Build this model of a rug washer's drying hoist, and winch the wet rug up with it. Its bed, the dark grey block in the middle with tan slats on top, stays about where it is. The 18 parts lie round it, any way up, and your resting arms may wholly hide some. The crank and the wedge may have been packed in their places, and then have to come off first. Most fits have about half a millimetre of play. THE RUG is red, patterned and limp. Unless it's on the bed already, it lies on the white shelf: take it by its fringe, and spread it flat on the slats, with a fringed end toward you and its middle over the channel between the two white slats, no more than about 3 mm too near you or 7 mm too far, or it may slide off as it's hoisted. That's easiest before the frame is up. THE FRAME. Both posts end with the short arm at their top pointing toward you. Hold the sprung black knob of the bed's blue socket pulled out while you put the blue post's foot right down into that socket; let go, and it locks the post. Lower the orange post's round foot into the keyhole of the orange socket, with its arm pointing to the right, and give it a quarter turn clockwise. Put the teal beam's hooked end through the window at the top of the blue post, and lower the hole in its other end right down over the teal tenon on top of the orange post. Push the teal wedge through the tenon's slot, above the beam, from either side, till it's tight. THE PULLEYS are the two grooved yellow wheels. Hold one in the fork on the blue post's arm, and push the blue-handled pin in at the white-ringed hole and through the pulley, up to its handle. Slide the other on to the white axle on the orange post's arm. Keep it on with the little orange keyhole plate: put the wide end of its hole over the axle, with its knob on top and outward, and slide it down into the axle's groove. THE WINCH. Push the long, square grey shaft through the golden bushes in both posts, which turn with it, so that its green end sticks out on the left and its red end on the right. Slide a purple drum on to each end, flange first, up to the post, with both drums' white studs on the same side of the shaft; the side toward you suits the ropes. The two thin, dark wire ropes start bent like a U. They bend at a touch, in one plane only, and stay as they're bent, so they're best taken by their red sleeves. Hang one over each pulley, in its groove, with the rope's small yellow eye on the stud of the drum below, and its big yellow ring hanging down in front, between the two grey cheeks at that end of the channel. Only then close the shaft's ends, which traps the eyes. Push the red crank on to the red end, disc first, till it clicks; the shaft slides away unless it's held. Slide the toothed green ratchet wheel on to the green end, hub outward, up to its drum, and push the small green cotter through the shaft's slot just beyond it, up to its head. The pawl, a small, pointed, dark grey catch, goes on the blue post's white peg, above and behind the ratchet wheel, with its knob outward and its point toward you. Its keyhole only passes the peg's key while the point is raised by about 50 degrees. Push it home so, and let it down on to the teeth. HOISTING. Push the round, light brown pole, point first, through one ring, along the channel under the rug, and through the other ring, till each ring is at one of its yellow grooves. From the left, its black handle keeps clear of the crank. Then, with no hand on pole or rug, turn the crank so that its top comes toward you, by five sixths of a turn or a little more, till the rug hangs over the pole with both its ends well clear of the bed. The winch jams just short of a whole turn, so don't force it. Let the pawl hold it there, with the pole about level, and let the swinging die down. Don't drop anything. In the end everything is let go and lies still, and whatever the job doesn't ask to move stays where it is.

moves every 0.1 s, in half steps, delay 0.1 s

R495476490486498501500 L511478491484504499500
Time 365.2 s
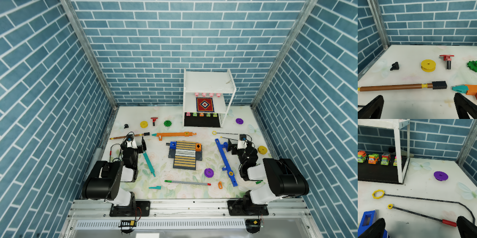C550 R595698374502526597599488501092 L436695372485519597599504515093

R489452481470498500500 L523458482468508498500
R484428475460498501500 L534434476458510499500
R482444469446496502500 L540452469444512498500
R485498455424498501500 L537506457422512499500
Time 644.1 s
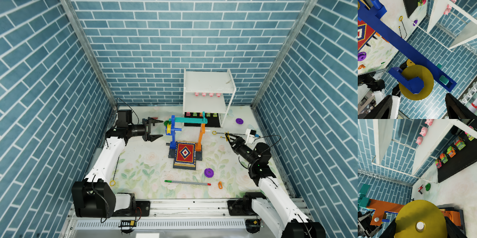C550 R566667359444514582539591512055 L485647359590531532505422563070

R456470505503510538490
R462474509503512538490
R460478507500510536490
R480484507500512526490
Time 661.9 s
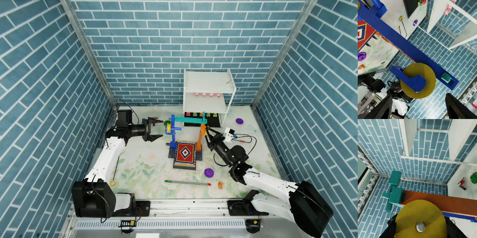C550 R536653359443488581502599516055 L485647359590531532505422563070

R496496498
R498496498
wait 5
R500498500500500502516
R500496500500500502516
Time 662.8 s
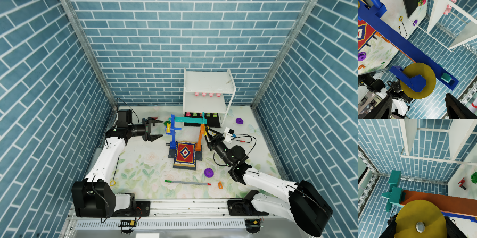C550 R535653359442488581502599516056 L485647359590531532505422563070

R500496500500500502515
R500510500
R500510500
R500510500
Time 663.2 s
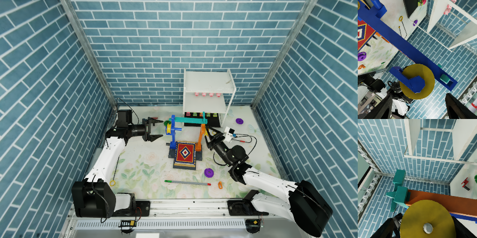C550 R535652359442486580501598518071 L485647359590531532505422563070

R502510502
R515514481
R527518460
R537526447492498495500
R539532447489496491500
R529542460483488481500
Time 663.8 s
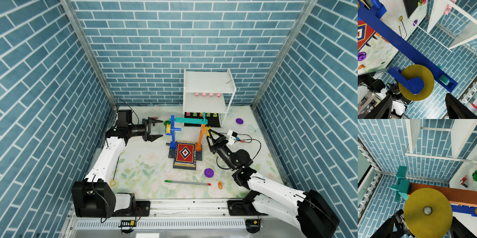C550 R539651353442485580500598519071 L485647359590531532505422563070

R518570469472482470500
R509602477459476457500
R500610476455472451500
R500600470455468451460
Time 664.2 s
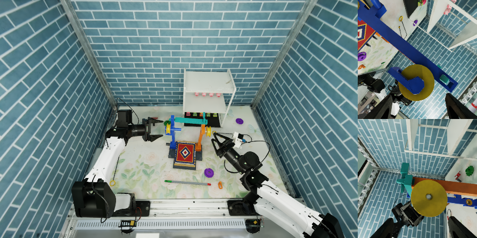C550 R544653348437495577507599513071 L485647359590531532505422563070

R502592464457466453460
R503592460457466455474
R503592458457464455493
R505588454457464457500
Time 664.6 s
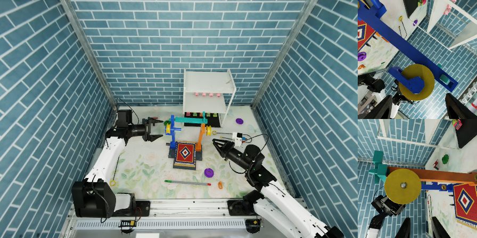C550 R545660345429519568526597499027 L485647359590531532505422563070

R509584453459464459500
R511584449457466459500
R512582447459466461500
R514576445459466461500
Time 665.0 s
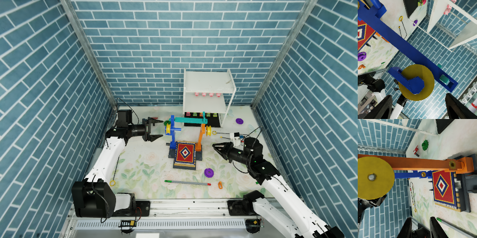C550 R547668341426543552544589489025 L485647359590531532505422563070

R518572445461466461500
R520570445461466461500
R522566442461468462500
R522564440460468465500
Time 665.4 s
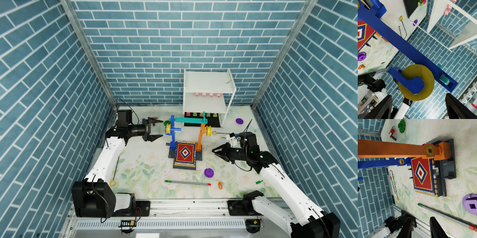C550 R549676337430564533562576484025 L485647359590531532505422563070

R524562440459470463500
R526560440459470463500
R530558440461470461500
R530556438461470461500
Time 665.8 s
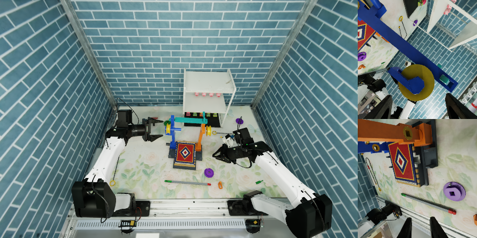C550 R551683333439578513576562482025 L485647359590531532505422563070

R532554436461470461500
R534552436459470461500
R536552437459470459500
R536550437459470459500
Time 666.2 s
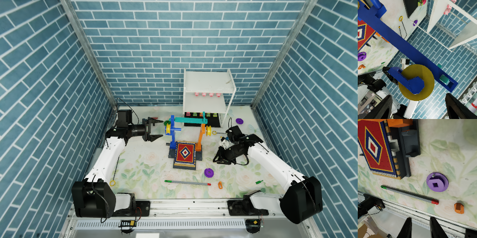C550 R554690329453588494588546486025 L485647359590531532505422563070

R538546437459472459500
R540542435459472457500
R540540435457472457500
R540534437459474459500
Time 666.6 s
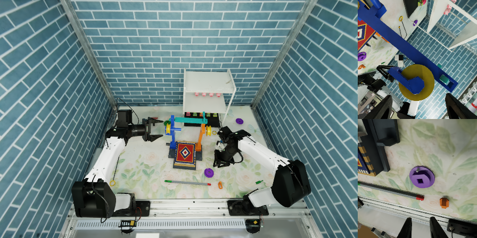C550 R556697325471593476596529494025 L485647359590531532505422563070

R542528439461478462500
R540520443466480466500
R537508449470486474500
R535504452472488476500
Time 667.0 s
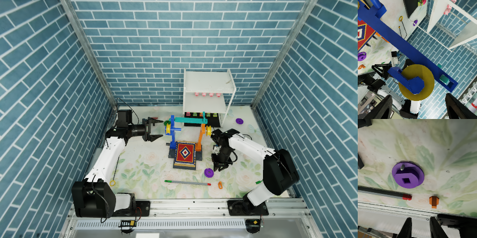C550 R558702322487592464599515502025 L485647359590531532505422563070

R535502452472490476500
R533504450470488474500
R533506450468488474500
R535506450468488474500
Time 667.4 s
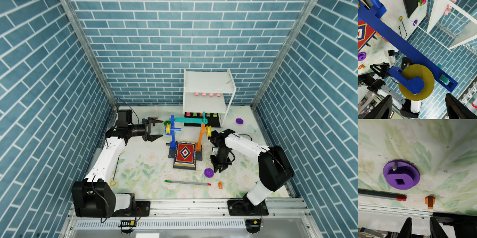C550 R558704321494591460599509507025 L485647359590531532505422563070

R535498454472492478500
R531492456475494482500
R529486458477496484500
R529486458477498486500
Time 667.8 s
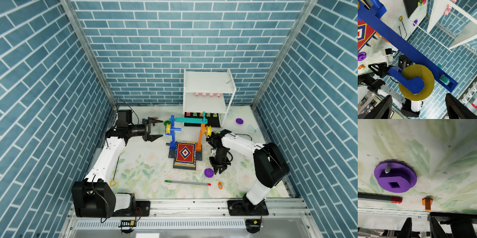C550 R559706320499590457599506510025 L485647359590531532505422563070

R529488458477498486500
R529488458477498486500
R527488460479498487500
R522488466483498489500
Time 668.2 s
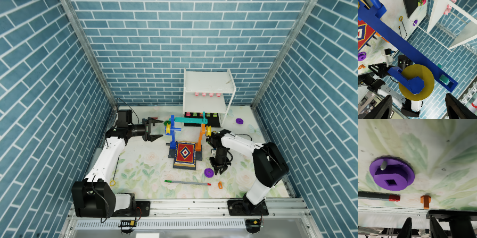C550 R560705319501589454599504510025 L485647359590531532505422563070

R518490473487500491500
R513494479489500493500
R509496485494500496500
R505500492
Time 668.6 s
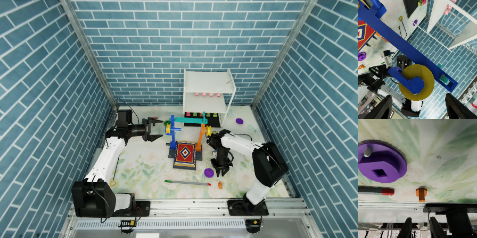C550 R562704316505586449599501511025 L485647359590531532505422563070

R502502496
hold
hold
hold
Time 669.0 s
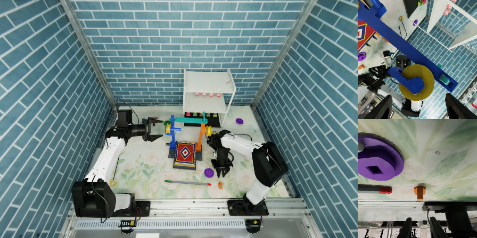C550 R563704315506585448599500511025 L485647359590531532505422563070

R499518492
R501530486
R499538484
R494536494506498504500
R490530505508500503500
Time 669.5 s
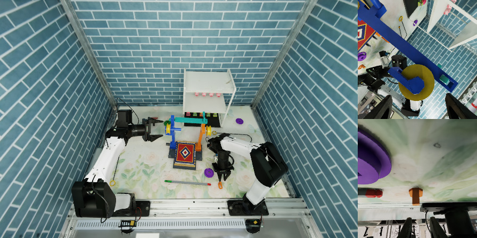C550 R565707311508583445599498512025 L485647359590531532505422563070

R488526507508500503500
R490524507508502503500
R490524503506502504500
R492524503506502502500
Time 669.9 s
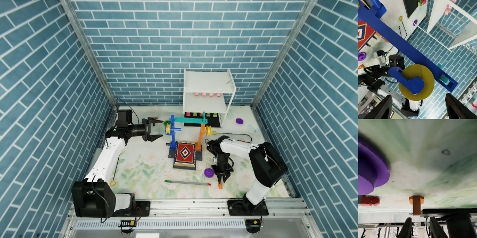C550 R565711309508584446599499513025 L485647359590531532505422563070

R490524503506502502500
R490520505506502502500
R490516507506504504500
R491510509506504504500
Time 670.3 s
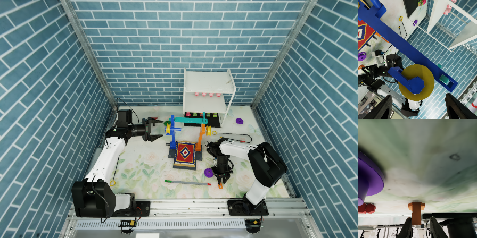C550 R565713308509584447599499514025 L485647359590531532505422563070

R491508509504504502500
R491506509504504502500
R491504509504504502500
R491504509
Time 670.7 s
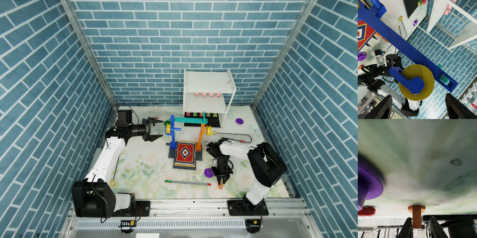C550 R565714309508585447599499513025 L485647359590531532505422563070

R492502507
R494500504
R496500502
R496498502
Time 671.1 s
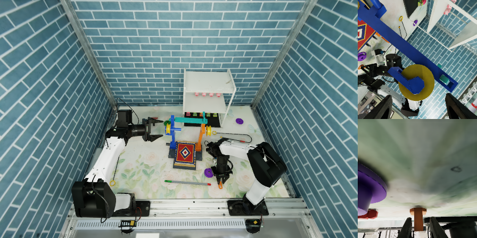C550 R564714309507585448599499512025 L485647359590531532505422563070

R496498502
hold
hold
hold
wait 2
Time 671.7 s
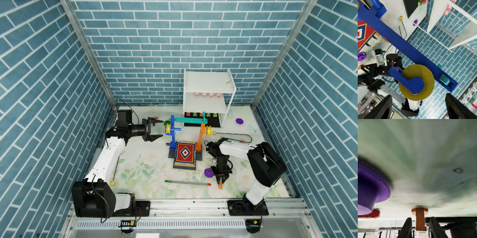C550 R564714310507585448599499512025 L485647359590531532505422563070

hold
R502500498500500500475
R502500498500500500475
R502500498500500500492
R502500498500500500492
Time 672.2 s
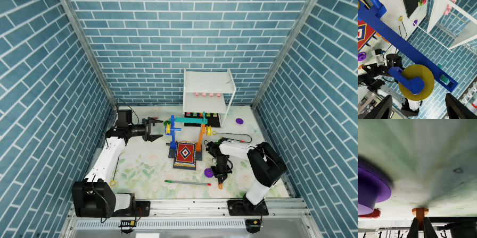C550 R564714310507585448599499512009 L485647359590531532505422563070

R502500498500500500492
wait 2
R502486498
R502472498
R502446498
R500422500
R502434498
R505458492
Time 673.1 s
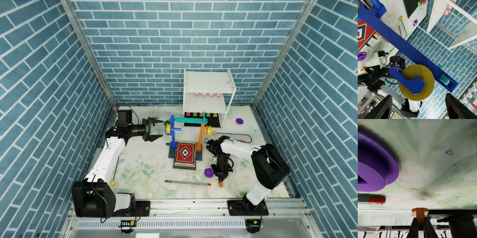C550 R563708311506586450599500512009 L485647359590531532505422563070

R509480485494500496492
R507488489
R504490494
R504490494
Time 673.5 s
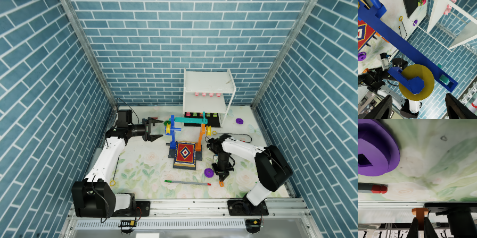C550 R563706310506586449599500512009 L485647359590531532505422563070

R502492496
R500494498
R500496502
R498496502
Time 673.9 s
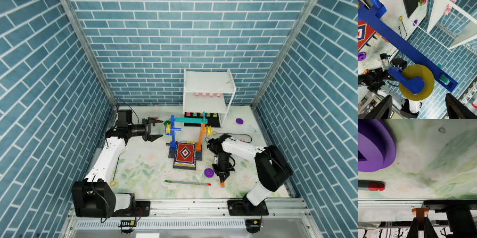C550 R564705309507585448599499512009 L485647359590531532505422563070

R498498504
hold
hold
hold
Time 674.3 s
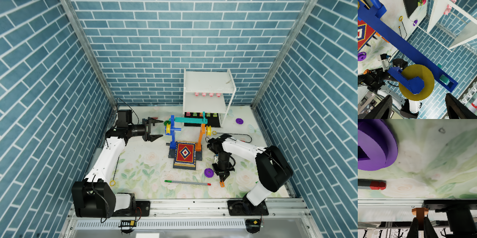C550 R564704309507585448599499512009 L485647359590531532505422563070

hold
R497486512509492509492
R495472522517484521492
R494458530526476528492
R494454534528472532492
R496456534526472530492
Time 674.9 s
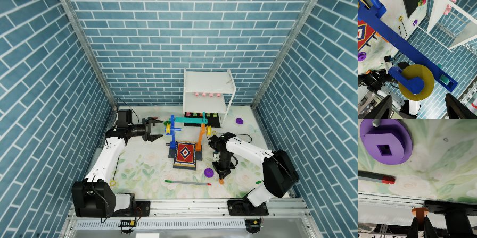C550 R562700312501590457598508519009 L485647359590531532505422563070

R498460534526470530492
R496460534526470530492
R492460537528468532492
R491458539528468534492
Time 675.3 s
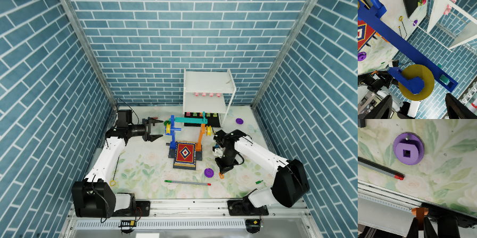C550 R562693317491595470593519532009 L485647359590531532505422563070

R487458539530468536492
R487456541530468536492
R483456543532468536492
R481454545533466538492
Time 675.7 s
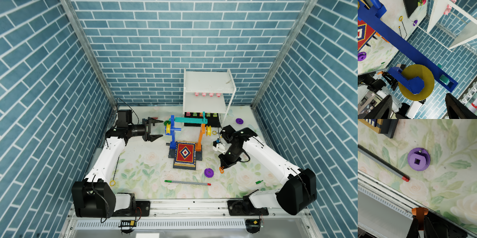C550 R562686322479596481584528547009 L485647359590531532505422563070

R481454545535466538492
R479452548537466540492
R477450550539466539492
R475448552539466541492
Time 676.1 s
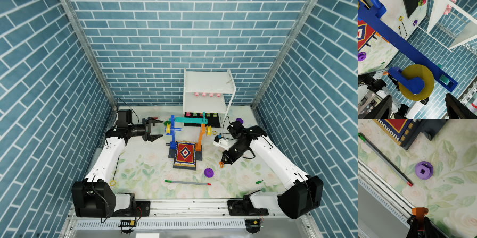C550 R561680327466593489572533561009 L485647359590531532505422563070

R474446554539466541492
R474446554541466541492
R473446552541466541492
R474446554541466541492
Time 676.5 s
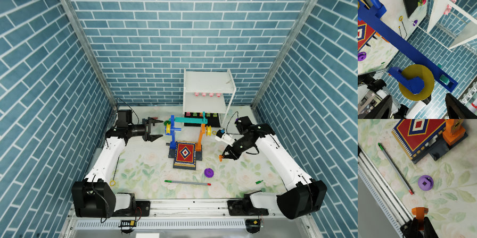C550 R560673332452587497557535574009 L485647359590531532505422563070

R474444554541466541492
R474446558541466541492
R474446556541466541492
R474446558541466541492
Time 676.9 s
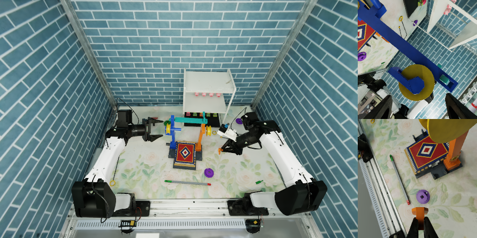C550 R558665339438578502541530586009 L485647359590531532505422563070

R472442558543468541492
R468442564545468539492
R468440566547470539492
R465440577549470537492
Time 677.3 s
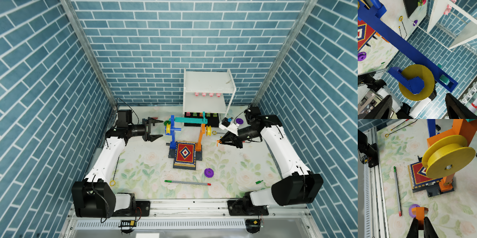C550 R555658346425566505524520595009 L485647359590531532505422563070

R465440582548472535492
R472456564538480528492
R481474541527488520492
R489486523517492513492
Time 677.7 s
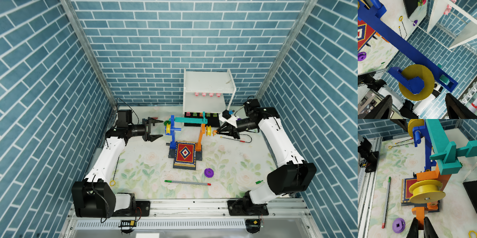C550 R551651356417556506512506599009 L485647359590531532505422563070

R493490518513496509492
R493492518511496509492
R493494518509498509492
R495496516507498508492
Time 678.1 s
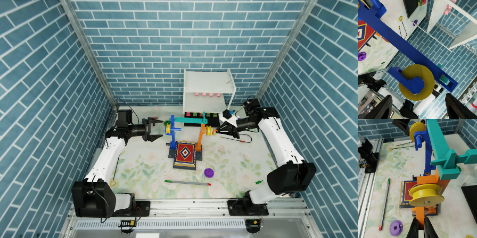C550 R550650356416553507510503600009 L485647359590531532505422563070

R497500512504500504492
R501502508
R500502504
hold
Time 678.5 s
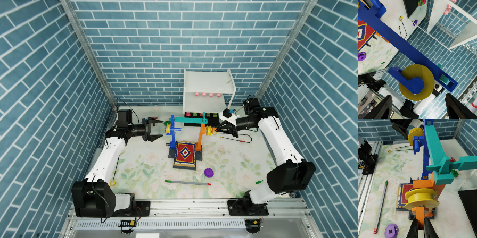C550 R549649358414551508509500600009 L485647359590531532505422563070

hold
R502504498
R502504498
R502504498
R502504498
R500504498
R500504498
R500504498
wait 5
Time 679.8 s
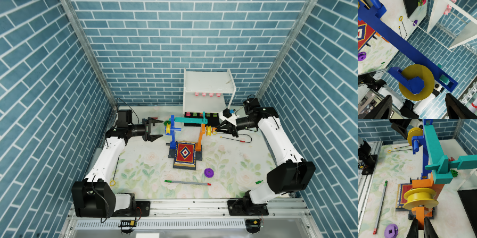C550 R549649358414551508509500600009 L485647359590531532505422563070

R498502502500494500492
R494502504500490500492
R494500504502490502492
R494492502504492502492
R496484496508494503492
R496480498508494503492
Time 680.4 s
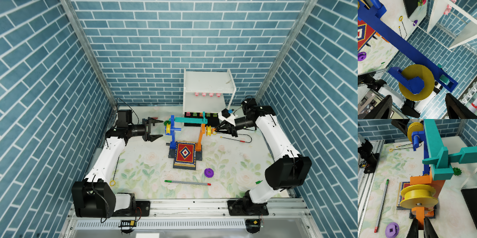C550 R549652359415552504507503600009 L485647359590531532505422563070

R496482498506496504492
R496482498506496504492
R496486498504498504492
R498490500
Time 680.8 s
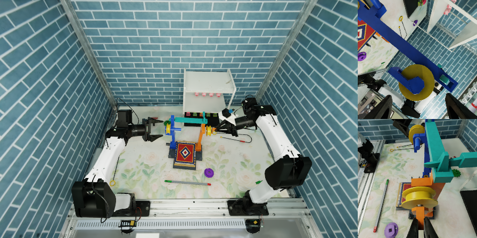C550 R549650359414551504506501600009 L485647359590531532505422563070

R498494500
R498496500
hold
hold
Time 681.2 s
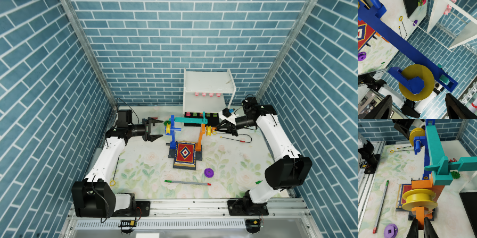C550 R549649359414550504505500600009 L485647359590531532505422563070

hold
R500502502
R498502502
R496502502
R496502502
R496502500
R496502500
R496504500
R498504498
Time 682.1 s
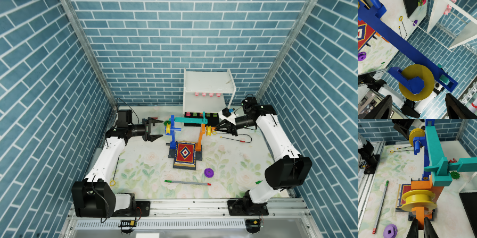C550 R548649359414550504505500600009 L485647359590531532505422563070

hold
R500504498
R500504498
hold
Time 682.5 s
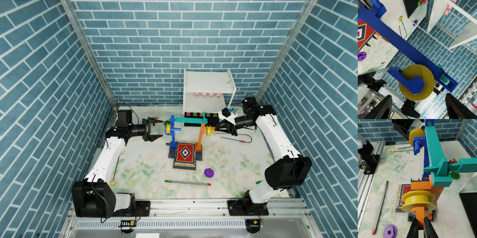C550 R548650359413550504505500600009 L485647359590531532505422563070

hold
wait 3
R496498498
R490498499
R486498499
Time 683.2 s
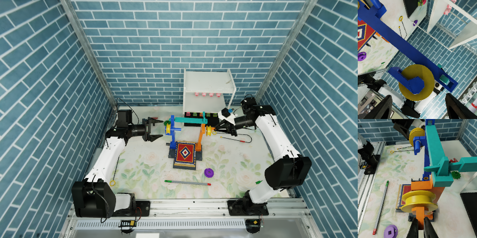C550 R547650359413550504505501600009 L485647359590531532505422563070

R486498501
R486498503
R486498505
R492500505
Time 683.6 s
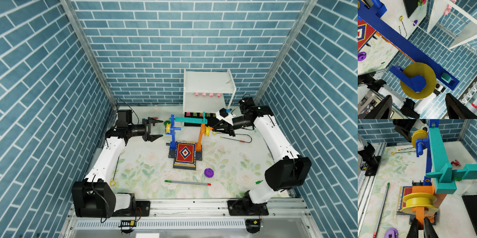C550 R545650359413549503504502600009 L485647359590531532505422563070

R498500504
R502500504
R502500504
hold
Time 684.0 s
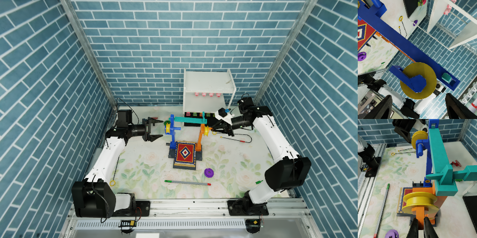C550 R544650359413549503505502600009 L485647359590531532505422563070

hold
hold
hold
hold
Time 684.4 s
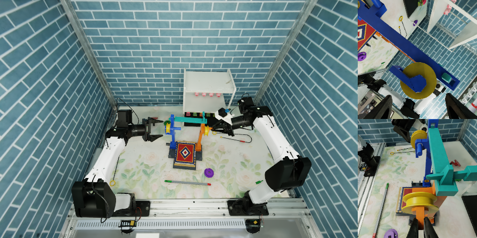C550 R544650359413550504505501600009 L485647359590531532505422563070

hold
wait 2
R500504500
R500510500
R500514500
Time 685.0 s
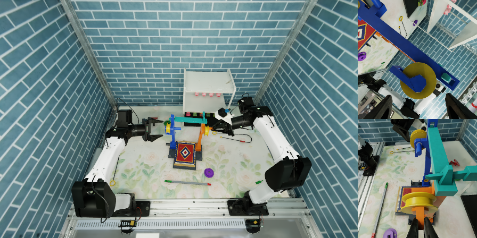C550 R544650359414550504505500600009 L485647359590531532505422563070

R500518500
R500520500
R500516500
R500510500
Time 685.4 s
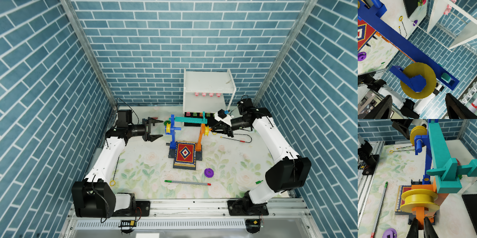C550 R544652359414550504505500600009 L485647359590531532505422563070

R500510502
R500510502
R500510500
R500510500
